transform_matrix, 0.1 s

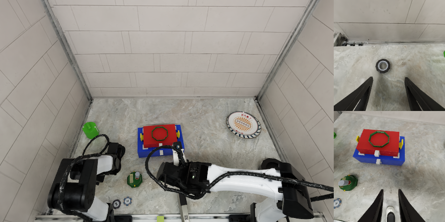R 201 12 159, 69 11 -71, 18 -98 2, 29. L 219 431 37, 11 80 -59, 99 -10 6, 67. Camera -122 66 886, 65 -1 -76, -1 -100 1
right matrix: 0.701 0.177 0.691 0.201 0.143 -0.984 0.107 0.012 0.699 0.024 -0.715 0.159; gripper: 0.029
left matrix: 0.012 0.994 0.111 0.219 0.594 -0.096 0.799 0.431 0.805 0.056 -0.591 0.037; gripper: 0.067

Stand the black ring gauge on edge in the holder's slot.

right matrix: 0.694 0.177 0.698 0.202 0.125 -0.984 0.125 0.007 0.709 0.000 -0.705 0.171; gripper: 0.028
left matrix: 0.051 0.997 0.060 0.203 0.558 -0.079 0.826 0.437 0.828 -0.009 -0.560 0.032; gripper: 0.068
